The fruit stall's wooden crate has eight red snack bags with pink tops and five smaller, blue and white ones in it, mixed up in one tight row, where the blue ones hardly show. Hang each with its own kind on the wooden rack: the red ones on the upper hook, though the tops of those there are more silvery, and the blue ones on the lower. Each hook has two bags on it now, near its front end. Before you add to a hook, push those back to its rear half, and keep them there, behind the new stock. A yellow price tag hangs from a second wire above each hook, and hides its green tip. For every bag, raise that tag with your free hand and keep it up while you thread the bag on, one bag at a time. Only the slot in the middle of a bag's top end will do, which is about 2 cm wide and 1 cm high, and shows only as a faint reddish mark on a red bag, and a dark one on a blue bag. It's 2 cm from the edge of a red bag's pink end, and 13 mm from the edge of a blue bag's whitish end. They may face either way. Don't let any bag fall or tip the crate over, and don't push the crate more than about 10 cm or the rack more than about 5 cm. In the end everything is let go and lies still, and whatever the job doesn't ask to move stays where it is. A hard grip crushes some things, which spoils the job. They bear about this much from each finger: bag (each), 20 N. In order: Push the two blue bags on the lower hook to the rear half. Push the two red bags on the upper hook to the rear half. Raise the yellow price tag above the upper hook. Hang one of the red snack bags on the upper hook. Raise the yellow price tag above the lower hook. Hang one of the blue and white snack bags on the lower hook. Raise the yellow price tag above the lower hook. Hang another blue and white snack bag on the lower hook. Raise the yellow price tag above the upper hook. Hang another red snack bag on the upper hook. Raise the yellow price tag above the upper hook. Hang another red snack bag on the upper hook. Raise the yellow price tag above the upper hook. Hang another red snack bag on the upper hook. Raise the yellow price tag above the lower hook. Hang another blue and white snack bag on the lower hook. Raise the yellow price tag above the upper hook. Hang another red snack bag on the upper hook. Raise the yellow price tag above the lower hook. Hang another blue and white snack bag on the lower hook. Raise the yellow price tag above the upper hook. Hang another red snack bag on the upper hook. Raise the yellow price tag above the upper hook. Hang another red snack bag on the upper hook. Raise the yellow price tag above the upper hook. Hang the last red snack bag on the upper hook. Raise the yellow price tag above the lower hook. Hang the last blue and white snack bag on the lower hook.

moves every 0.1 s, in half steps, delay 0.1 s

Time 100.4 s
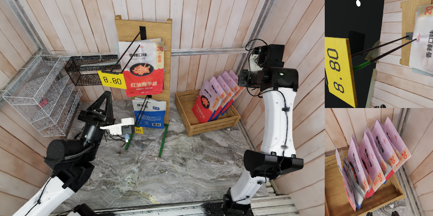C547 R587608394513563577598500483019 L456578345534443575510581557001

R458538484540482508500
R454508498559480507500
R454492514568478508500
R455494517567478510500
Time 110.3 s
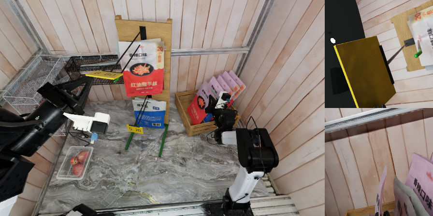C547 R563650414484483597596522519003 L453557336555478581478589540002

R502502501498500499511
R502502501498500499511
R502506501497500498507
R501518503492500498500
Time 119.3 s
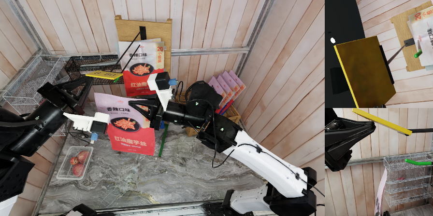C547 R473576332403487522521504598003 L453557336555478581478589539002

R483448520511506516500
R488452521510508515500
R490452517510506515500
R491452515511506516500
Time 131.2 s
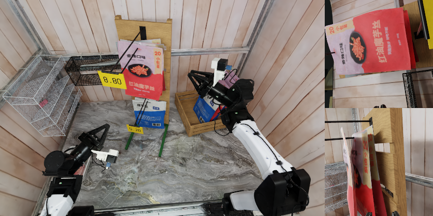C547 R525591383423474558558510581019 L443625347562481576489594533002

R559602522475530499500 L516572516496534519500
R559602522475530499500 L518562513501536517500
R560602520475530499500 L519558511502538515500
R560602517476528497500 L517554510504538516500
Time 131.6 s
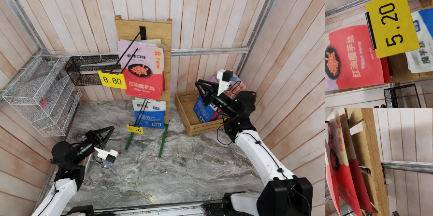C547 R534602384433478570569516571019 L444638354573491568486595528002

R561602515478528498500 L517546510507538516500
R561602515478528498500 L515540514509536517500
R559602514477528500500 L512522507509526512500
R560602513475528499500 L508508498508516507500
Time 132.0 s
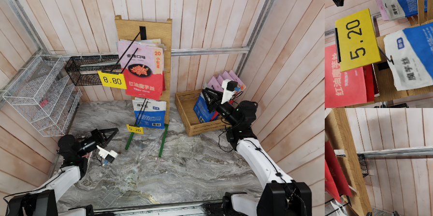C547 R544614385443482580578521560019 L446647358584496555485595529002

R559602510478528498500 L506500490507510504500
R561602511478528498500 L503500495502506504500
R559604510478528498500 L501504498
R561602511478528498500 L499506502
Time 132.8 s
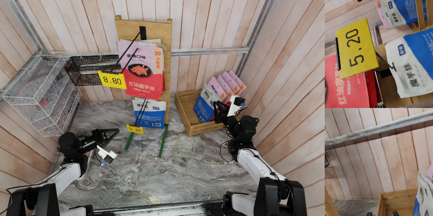C547 R562636387467490594590527534019 L446647357587497549484593533002

R551610524486520501500
R543596521490516501500
R536582522493514500500
R530564520496510500500
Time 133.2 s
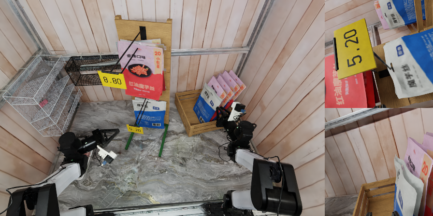C547 R569649390477494597593529524019 L446648357587498550484594532002

R525556520496508500500
R523556516493506500500
R513550510490504501500
R508544514489502503500
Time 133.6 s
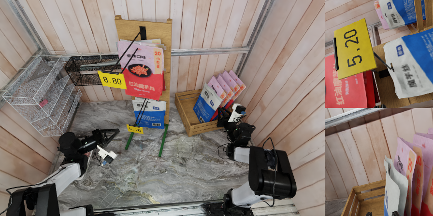C547 R573653393480490598594528522019 L446648357587498549484593532002

R506540517487502502500
R507544523485502502500
R508542526485502502500
R507538527485502502500
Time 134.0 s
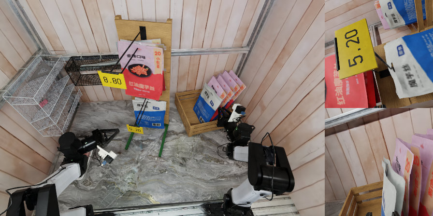C547 R574654395481489597594527522019 L446648357587498549484593532002

R508540526485502502500
R507542520484502504500
R504544516484500504500
R503544511482500503500
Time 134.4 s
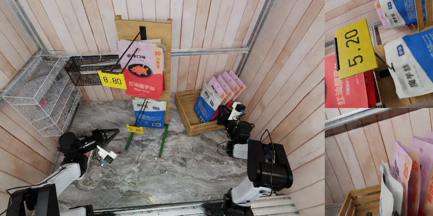C547 R575653397481488597594527522019 L446648357587498549484593532002

R503542511482500503500
R503542511484500504500
R503542511484500504500
R502542508485500502500
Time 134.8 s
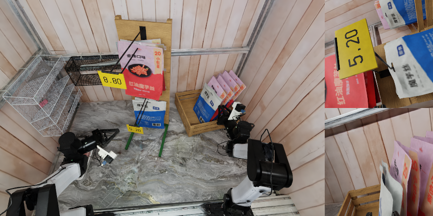C547 R575654397481488597594527521019 L446648357587498549484593532002

R501534505485500502500
R501522503490500501500
R501514503493500500500
R500506500
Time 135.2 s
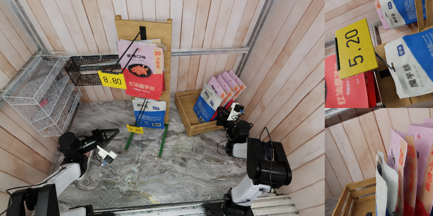C547 R575658398481494598593530520019 L446648357587497549484593532002

hold
hold
R500496500
R500496500
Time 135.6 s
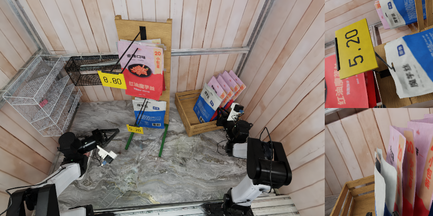C547 R575659398481496598593530519019 L446648357587497549484593532002

R500496500
R500496500
R500496500
R500496500
R500496500
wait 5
R495498504
R492498509
R490498513502498501500
R494504510
R493510508
R492510502
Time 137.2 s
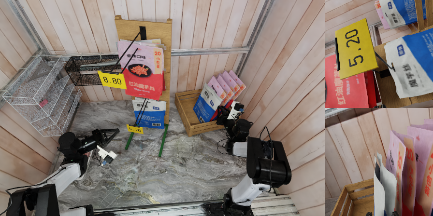C547 R575658400481494598594529519019 L446648357587497549484593532002

R492506502
R492504502
R492504502
R495504501
R497504501
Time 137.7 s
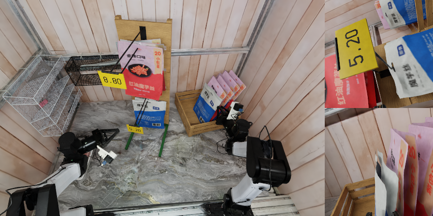C547 R574658400481495598594529520019 L446648357587497549484593532002

hold
hold
R500504507 L516498512
R501508514 L531498523
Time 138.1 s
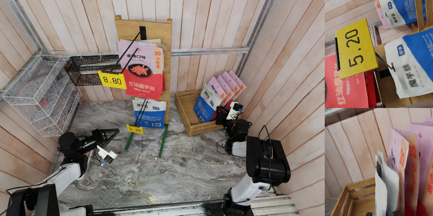C547 R574659400481494598594529520019 L446647357587497550484593533002

R504508521 L543498533
R504502524 L549506539
R504498524 L544512543494494499500
R504496524 L540514542496492500500
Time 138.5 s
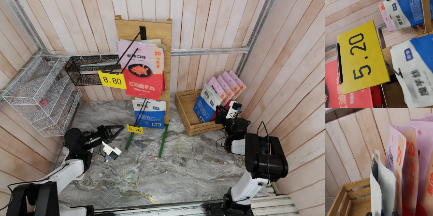C547 R575660403481495598593530520019 L453645360588496547486593535002

R495498516500498500500 L536514540496492500500
R485498505500496500500 L534514537497494501500
R478500498497494501500 L518512509497494501500
R476500497497494501500 L502512480497494501500
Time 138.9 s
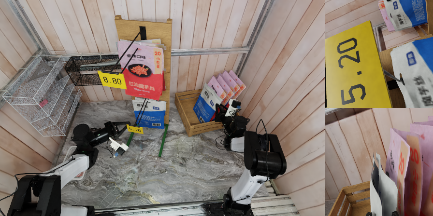C547 R574659406480494598593529521019 L459644364588496548486593534002

R479500511497498505500 L492510458
R483498525497502510500 L489508444
R486498538495506513500 L491502445
R490504543492510514500 L490502450
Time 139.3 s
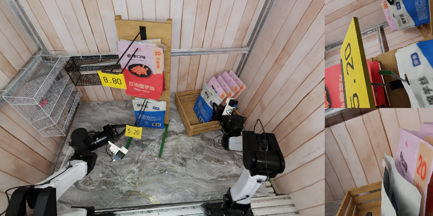C547 R570658408478492597592530523019 L459642358587494550486592536002

R498512531491508511500 L494512466493500500500
R504516516490506508500 L497516477493496500500
R509518505490504505500 L499520483493494500500
R508516502492504505500 L499512483495488501500
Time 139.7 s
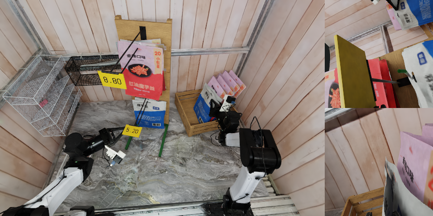C547 R568657412481492598592534520019 L457639353586493551485592537002

R505512503493502503500 L499506486497484501500
R503510502495502501500 L498508492499480502500
R502510501 L499516497496478502500
R502506501 L499522502496476502500
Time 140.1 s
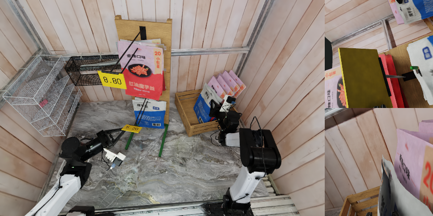C547 R569658412483494598592536518019 L457635350582491556484591538002

L497522505498474503500
L496522507500474504500
L493520508500472504500
L493518508500472504500
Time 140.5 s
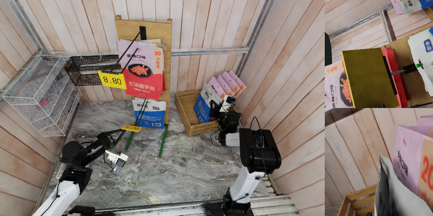C547 R569659412483496598592536517019 L457634348577490563480590539002

L494518506500472504500
L492522509497478505500
L493528512494484506500
L493532512494490506500
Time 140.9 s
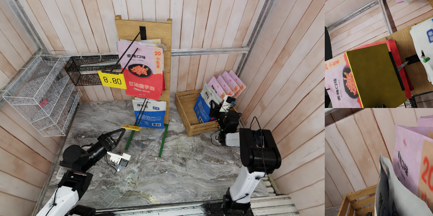C547 R569659413483496598592536518019 L457632348570488570476589539002

L498530508494494506500
L501528505497496505500
L501526505497496505500
L502522504
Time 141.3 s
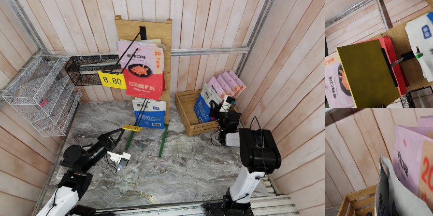C547 R569659413483496598592536518019 L456634349568490573474589537002

L501514503
L500506500
L500502500
hold
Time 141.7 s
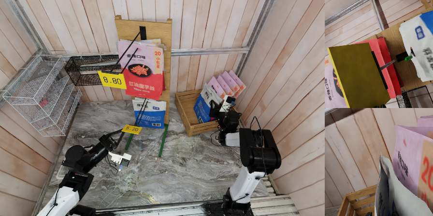C547 R569659413483496598592536518019 L456636349567491573472589536002

hold
R500498500500500500487
R500498500500500500487
R500498500500500500495
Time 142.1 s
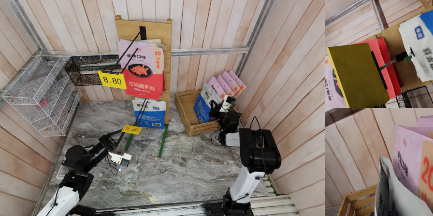C547 R569659413483496598592536518008 L456636349567492573472589536002

hold
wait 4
R500478500
R500458500
R497420498
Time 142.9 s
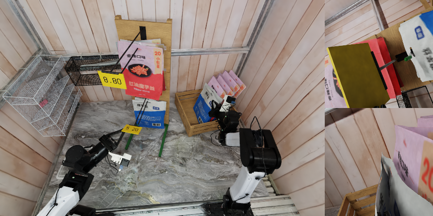C547 R569659413483496598592536517004 L456636349567492573472589536002

R494388499
R489366498
R487368499
R484384500
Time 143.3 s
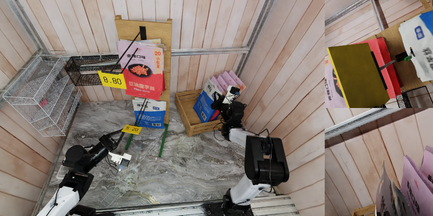C547 R569640413483493598592535518004 L456636349567492573472589536002

R484396500490500501500
R480420483490494501500
R474438466491488499500
R468476441495478497500
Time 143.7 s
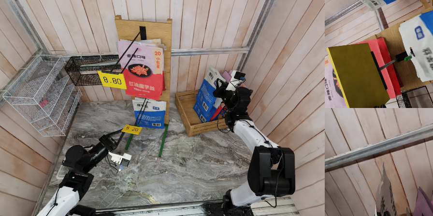C547 R567620413482492598592535519004 L456636349567492573472589536002

R458498426499468495500
R455512419501464494500
R453524416502462492500
R454522414505460491500
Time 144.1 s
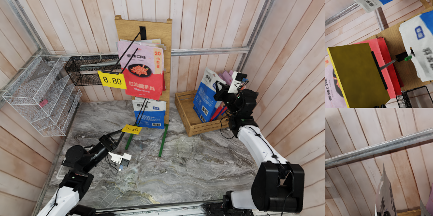C547 R561618402470492595589535530004 L456636349567491573472589536002

R454518414509460493500
R451510410512460491500
R451504407514460492500
R452502408514460492500
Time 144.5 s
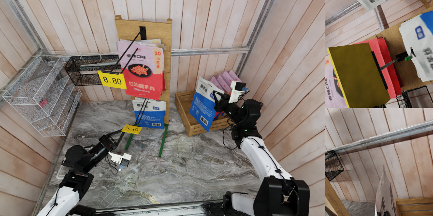C547 R556622390454493589583533545004 L456636349567491573472589536002

R452504408514460492500
R451510407514458492500
R453516411511460493500
R448520411511460493500
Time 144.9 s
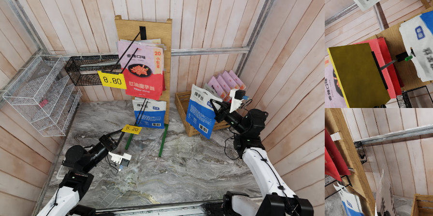C547 R550622377439490579574527561004 L456636349567491573472589536002

R445522413511462493500
R446524419509464493500
R442528421508466495500
R436532424508466495500
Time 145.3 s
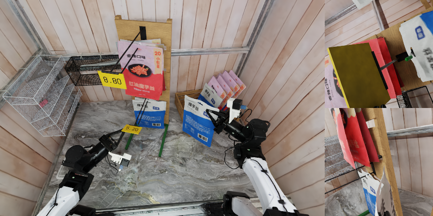C547 R543624365427488567564522574004 L456636349567491573472589536002

R436538427506466494500
R435540433506468494500
R435542438506472494500
R431544440506474494500
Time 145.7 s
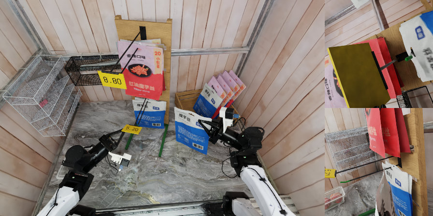C547 R533628354416488554551519584004 L456636349567491573472589536002

R432546443509476493500
R435546449509480493500
R436548455508482495500
R460536474507492497500
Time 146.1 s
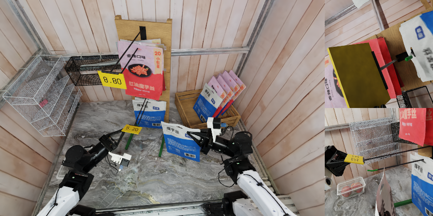C547 R521634344408489538536517592004 L456636349567491573472589536002

R457534479509494496500
R449536481509494496500
R439540477509490496500
R433542488507492497500
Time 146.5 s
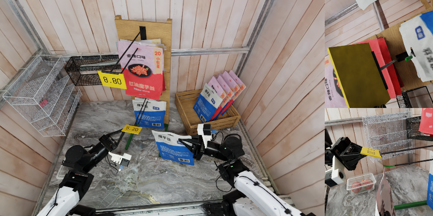C547 R511639338405490530528514595004 L456636349567491573472589536002

R430538500508496498500
R440528506510500499500
R439516517511504502500
R435500526514506504500
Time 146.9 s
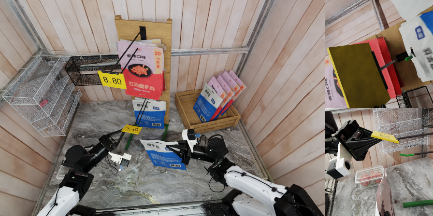C547 R500647336403494523522516596004 L456636349567491573472589536002

R439490529515504507500
R436486534515506507500
R440484534514506508500
R439486531512506507500
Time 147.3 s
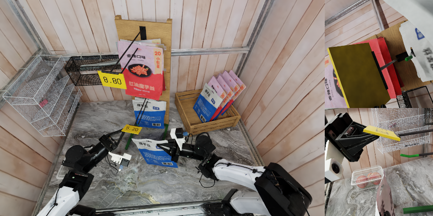C547 R489649340403495523522515596004 L456636349567491573472589536002

R461486523512504507500
R468488518511504504500
R470490515511504504500
R466492514510502503500
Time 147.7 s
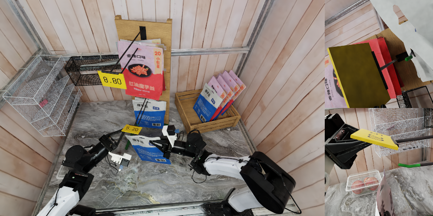C547 R481649344403493524523513596004 L456636349567491573472589536002

R469498512507502504500
R477498512507502504500
R479496508507502504500
R480494507507502504500
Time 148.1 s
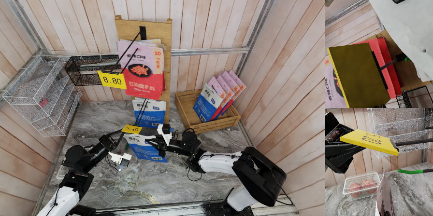C547 R477650346403493525524513596004 L456636349567491573472589536002

R480492507507502504500
R480496507508500502500
R485498505508500502500
R489498503506500501500
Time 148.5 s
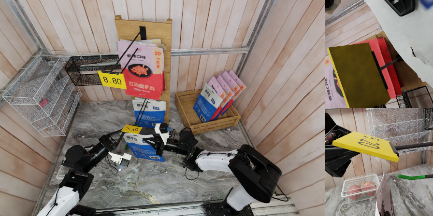C547 R475649347403493525524512596004 L456636349567491573472589536002

R493496500505500503500
R494496499505500503500
R496496500505500503500
R496498500506500501500
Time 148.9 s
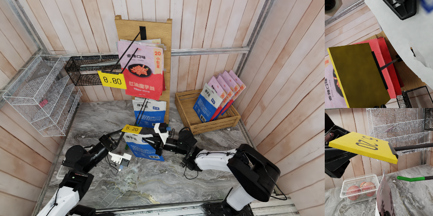C547 R474649348403492525524512596004 L456636349567491573472589536002

R497498498
R498496499
hold
hold
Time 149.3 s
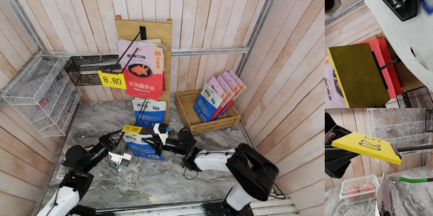C547 R474649347403492525524510597004 L456636349567491573472589536002

hold
hold
hold
R493494508
R488486516
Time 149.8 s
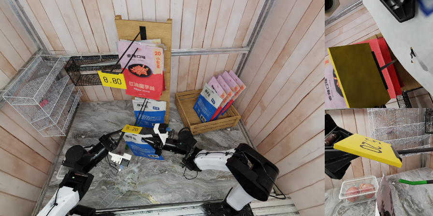C547 R474649348403491525524509597004 L456636349567491573472589536002

R489488514
R495500509
R501516503494500494500
R501520503494500494500
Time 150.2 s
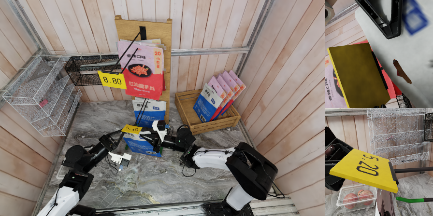C547 R472645349404488524524508597004 L456636349567491573472589536002

R502518501494500494500
R502516501495500497500
R502512501
R502508501
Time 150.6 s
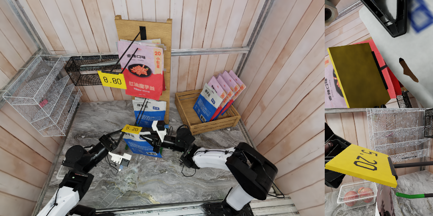C547 R472646349404490524524509597004 L456636349567491573472589536002

R503506499
R501504498
R501504498
R501504498
R501504498
R501504498
hold
